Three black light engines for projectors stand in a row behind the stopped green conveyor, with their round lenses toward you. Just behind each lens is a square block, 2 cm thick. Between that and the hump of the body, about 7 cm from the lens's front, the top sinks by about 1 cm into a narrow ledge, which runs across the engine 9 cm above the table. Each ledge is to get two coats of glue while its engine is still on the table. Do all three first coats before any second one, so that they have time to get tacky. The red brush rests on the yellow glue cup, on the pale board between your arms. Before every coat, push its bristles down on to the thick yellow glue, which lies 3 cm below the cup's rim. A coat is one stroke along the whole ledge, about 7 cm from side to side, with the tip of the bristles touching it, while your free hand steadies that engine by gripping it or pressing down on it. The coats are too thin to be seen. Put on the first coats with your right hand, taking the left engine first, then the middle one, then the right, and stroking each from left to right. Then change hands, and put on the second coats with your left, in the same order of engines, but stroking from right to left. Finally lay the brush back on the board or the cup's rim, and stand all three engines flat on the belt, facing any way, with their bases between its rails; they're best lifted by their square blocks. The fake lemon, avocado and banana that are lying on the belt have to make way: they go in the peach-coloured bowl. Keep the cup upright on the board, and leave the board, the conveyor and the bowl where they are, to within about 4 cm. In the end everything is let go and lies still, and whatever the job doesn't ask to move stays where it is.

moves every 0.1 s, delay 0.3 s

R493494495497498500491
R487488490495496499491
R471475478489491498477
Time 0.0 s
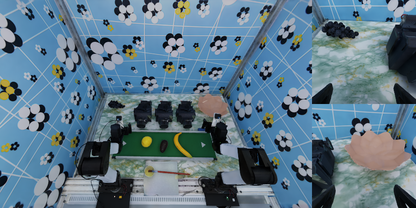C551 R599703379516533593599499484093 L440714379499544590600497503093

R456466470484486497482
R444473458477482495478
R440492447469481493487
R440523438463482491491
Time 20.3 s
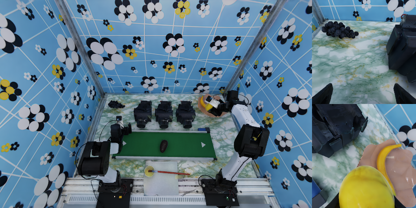C551 R604695405471577557562470573054 L440714379499544590600497503093

R544509563506519503490
R531528544500514502490
R521540530497510502490
R513542516495506501490
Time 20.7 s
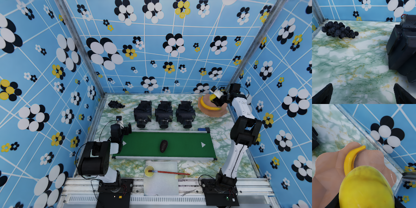C551 R617697427479572566575469558054 L440714379499544590600497503093

R510536511496504501490
R509521509498503500490
R509509508
R509498507502502498532
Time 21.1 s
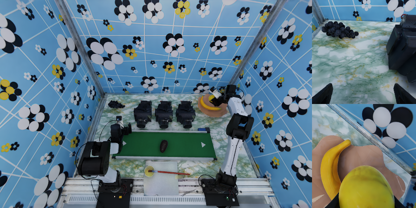C551 R620714433480576561579476556054 L440714379499544590600497503093

R509493507503502498532
R510493507503502498526
R509495506503502498500
R509497506502502498500
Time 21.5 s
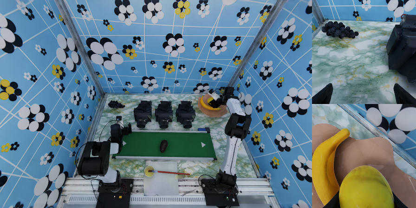C551 R620717434479578560580478556084 L440714379499544590600497503093

R508497505502502498500
R507497505502502498500
R505498503
R504498503
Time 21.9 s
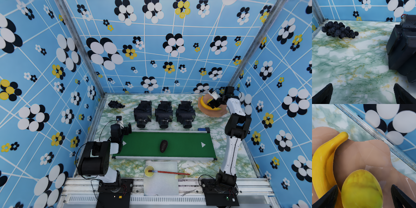C551 R620717435480577561580477556084 L440714379499544590600497503093

R504497503
R503498503
R502498502
hold
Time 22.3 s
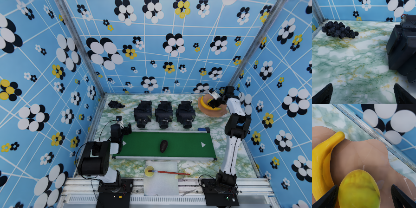C551 R621717435481577561580476555084 L440714379499544590600497503093

hold
hold
hold
hold
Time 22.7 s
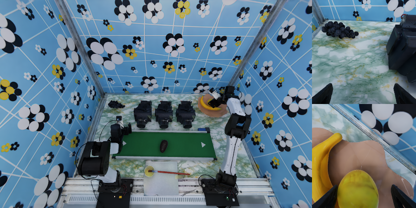C551 R621716435482576562580475555084 L440714379499544590600497503093

R499492497501500500500
R498483494502500500500
R493463484503501499500
R489438475506501499500
R479423460507505500500
R471421449508508501500
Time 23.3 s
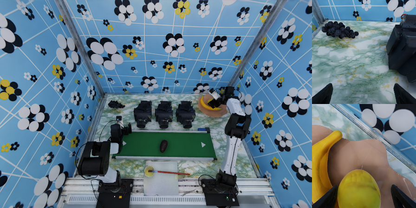C551 R621719433481578560581477555084 L440714379499544590600497503093

R464439439505512503500
R457458437503513505500
R455472437500514507500
R458478435499515507500
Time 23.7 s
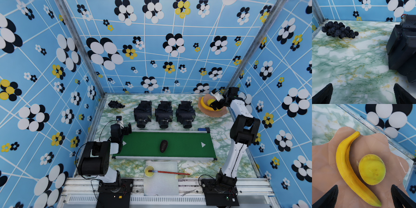C551 R616702416485577562585478548084 L440714379499544590600497503093

R461477434499517507500
R461476432499517507500
R458478433498518508500
R456484432496518508500
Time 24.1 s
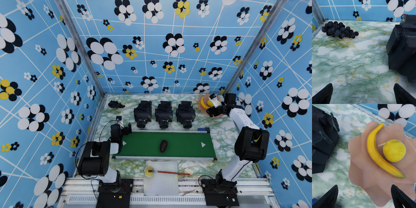C551 R601697394488579560592485537084 L440714379499544590600497503093

R451494433493519509500
R448502434492519509500
R444508440491521509500
R443512445491522508500
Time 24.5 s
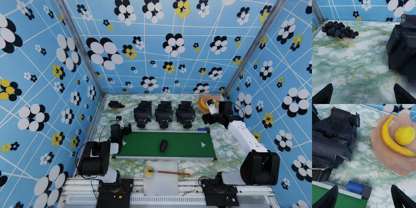C551 R585690374491578562597493524084 L440714379499544590600497503093

R442514451491524508500
R444515454492525507500
R446516458492526507500
R446514462493526506500
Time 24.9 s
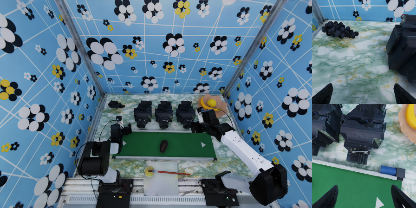C551 R561692358489582557599504514084 L440714379499544590600497503093

R444508465495527507500
R443505465496526507500
R446506466497525506500
R450507467497524505500
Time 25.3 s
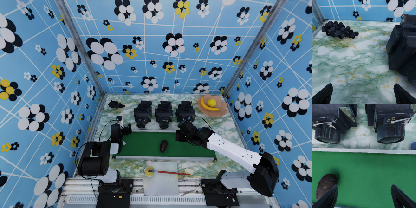C551 R537698344492587549599511497084 L440714379499544590600497503093

R464512474497522504500
R476517479497519503500
R494517488499515501500
R502515494500511500500
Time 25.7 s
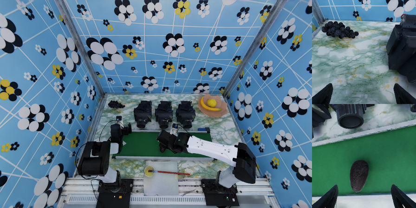C551 R515702334492589545596519478084 L440714379499544590600497503093

R505507497501507499500
R507504498502504498500
R508504497502501496500
R509504497502500495500
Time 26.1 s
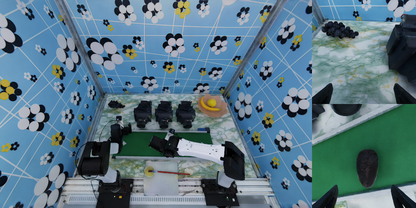C551 R511707332494590544591523465084 L440714379499544590600497503093

R510504497501499495500
R510504497501499494500
R509502497501499495500
R507500498501499496500
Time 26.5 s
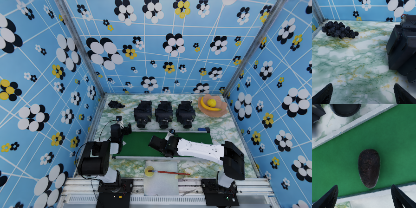C551 R511707332494590544590524463084 L440714379499544590600497503093

R506501498501499497500
R504500499
R502499499
R500497500
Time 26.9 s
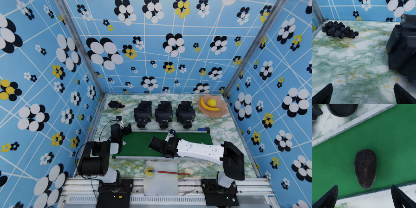C551 R513708331497589545591521464084 L440714379499544590600497503093

R499498500
R499498500
R499498500
R499498500
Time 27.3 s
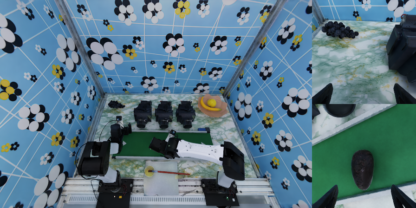C551 R514708331498589545591520464084 L440714379499544590600497503093

R499498500
R499498500
R499498500
R499498500
R499498500
R499498500
R499498500
R499498500
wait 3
R498507504
R497514507500498500500
R497523512500497500500
R497532515499497500500
R496535517
R495537517
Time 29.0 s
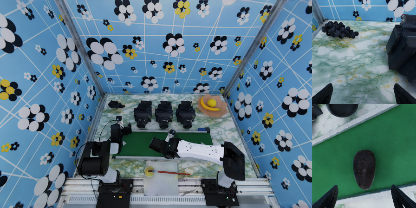C551 R513709331496589546592521467084 L440714379499544590600497503093

R495533513
R495529510
R496521506
R497517503
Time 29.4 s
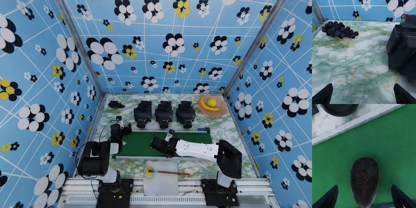C551 R513717336496588547592521468084 L440714379499544590600497503093

R499514501
R500514501497500499500
R501515500497500498500
R502515500497500498500
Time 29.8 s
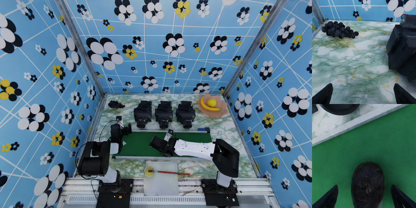C551 R511718337494588547592523469084 L440714379499544590600497503093

R502513500497500498500
R502508500
R500502500
hold
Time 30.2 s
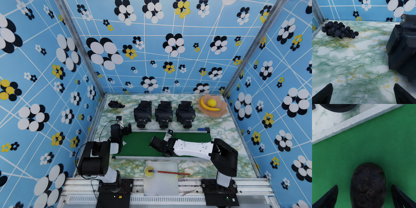C551 R512721337496589546593521469084 L440714379499544590600497503093

R500500500500500500460
R500500500500500500460
R500500500500500500460
R500500500500500500460
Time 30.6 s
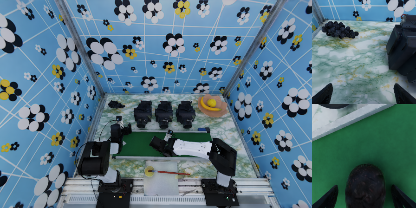C551 R512722337496589545593520469065 L440714379499544590600497503093

R500500500500500500460
R500499500500500500460
R500491500501501500460
R500482500502501500490
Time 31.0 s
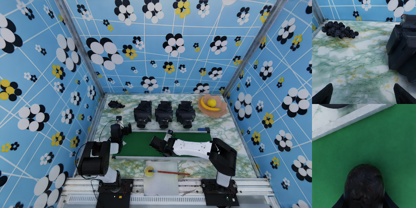C551 R512722337495589545593520469041 L440714379499544590600497503093

R503460502504502500490
R505438505507504500490
R521425514511506501490
R539421521514507501490
R562441529514508499490
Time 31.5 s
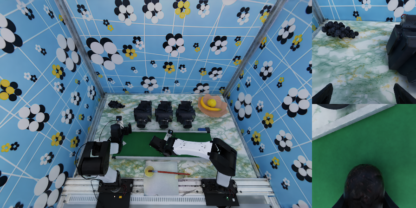C551 R512718337497590544593519468041 L440714379499544590600497503093

R575461537513507497490
R581480538512506495490
R574485539512503496490
R567483540514501498490
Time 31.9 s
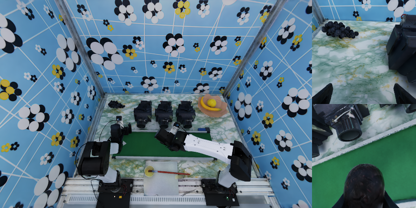C551 R526699345498584554590526464041 L440714379499544590600497503093

R563480542515500499490
R560480543515499500490
R557480543515498501490
R556481545515497502490
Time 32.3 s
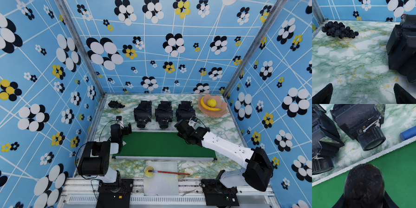C551 R553699356508580560588523458041 L440714379499544590600497503093

R554480546515496502490
R552479550516496502490
R550478553517495501490
R548482556516495500490
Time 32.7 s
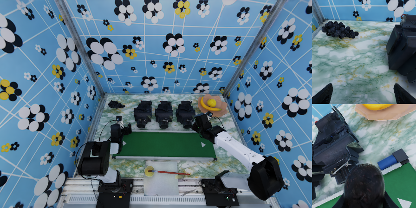C551 R577698367513575565585525454041 L440714379499544590600497503093

R548484559516495500490
R548477563518495500490
R549469568521496500490
R544475566519496499490
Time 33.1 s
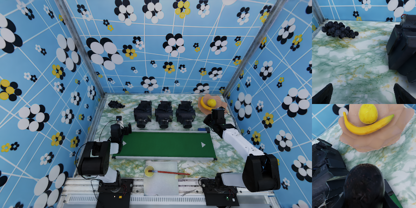C551 R598701379515572568583528452041 L440714379499544590600497503093

R539485562516496499490
R523505549509496500490
R511517539504496501490
R502518529502496501490
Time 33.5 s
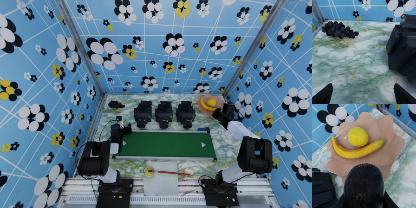C551 R616702396517566573582532452041 L440714379499544590600497503093

R499515524502496501490
R499504520503497501490
R499499517504498500490
R499491515505498500530
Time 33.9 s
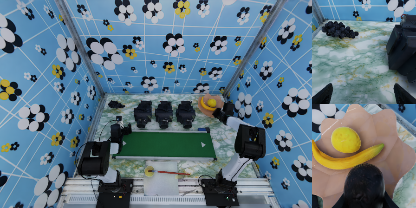C551 R620715402514571569582531452041 L440714379499544590600497503093

R499488513506498500530
R499485513506499500527
R499485513506499500500
R499485513506499500500
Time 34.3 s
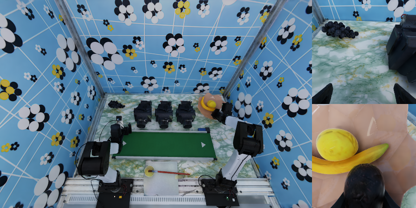C551 R620719403513573568582530452069 L440714379499544590600497503093

R500486512506499500500
R499488510505499500500
R499493507504499500500
R499496503
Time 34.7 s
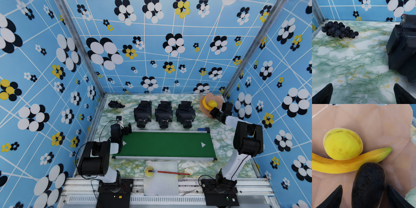C551 R620717404513571569582531452070 L440714379499544590600497503093

R499499501
hold
hold
hold
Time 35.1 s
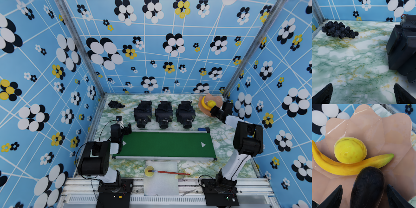C551 R620715406513568572583533454070 L440714379499544590600497503093

hold
R499502499
hold
hold
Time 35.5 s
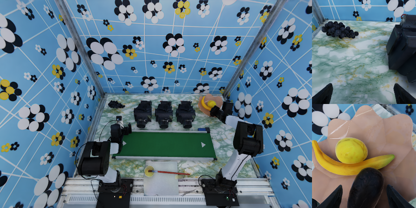C551 R620715406513568572583533454070 L440714379499544590600497503093

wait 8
R502492496501501500500 L502492496498503502500
R504484493503501499500 L504484492496505504500
R504462485508500498500 L510469484492511508500
R505438478514499496500 L516458479489516512500
R489423470519487495500 L526460470483521515494
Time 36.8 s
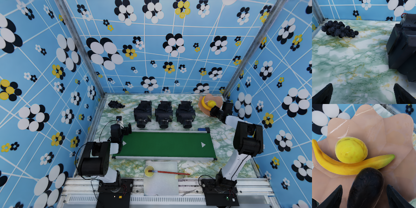C551 R620716405513569571583532454070 L440713378499545589600499502093

R475422465522477493500 L534472460477524518494
R458437460521467491500 L549493450471526520488
R446451459519461491500 L556505443468527522491
R438459460518457490500 L561513440468526524484
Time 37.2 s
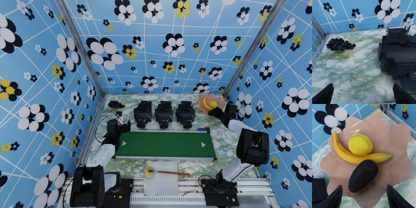C551 R616701395508560579587535465070 L446692374507546589599511487088

R435462461518456490500 L557514441470523526488
R430466461519455490490 L554512443473521527483
R427472459518455490490 L550512446475519528489
R421479458516454491486 L546511446476518528485
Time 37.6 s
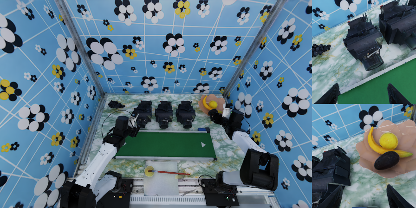C551 R600691382480548586595532505070 L470688359523568570584521451068

R421483457515455491492 L543509446478517527490
R425485457514457491489 L540511443479517527489
R430487457514459492492 L537512440479518527494
R442489462512465493491 L532516436479518528494
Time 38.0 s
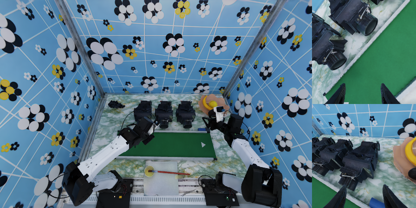C551 R577684371447538576585519549053 L494689343522586546559526424049

R451490467510470494495 L528517434480519528500
R466490475508478496500 L524520430480520528500
R476488482507484497500 L522521428479520527500
R487488490506490499500 L518524432480518526500
